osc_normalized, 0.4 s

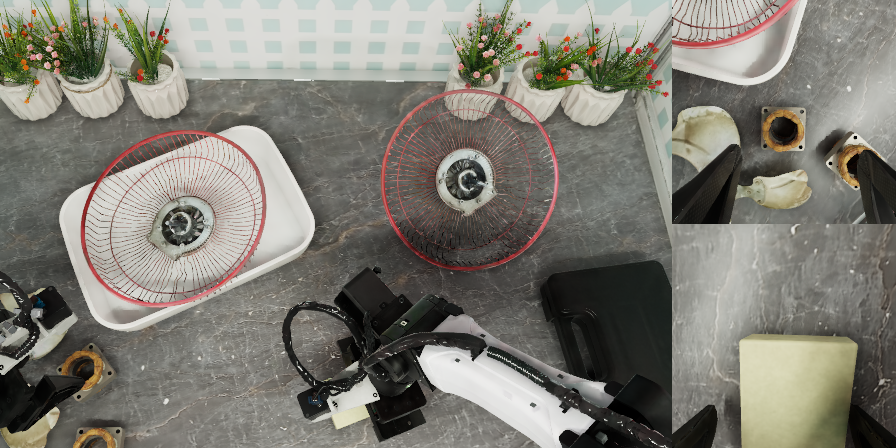R 219 -63 23, -12 23 -97, 93 37 -3, 90. L 244 313 138, 34 -43 -84, -78 -63 1, 74. Camera 72 1 867, 43 -3 -90, -2 -100 2

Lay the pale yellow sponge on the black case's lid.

[0.000, 0.000, 0.002, 0.003, -0.002, -0.002, -0.85, 0.000, 0.000, 0.000, 0.000, 0.000, 0.000, -0.61]
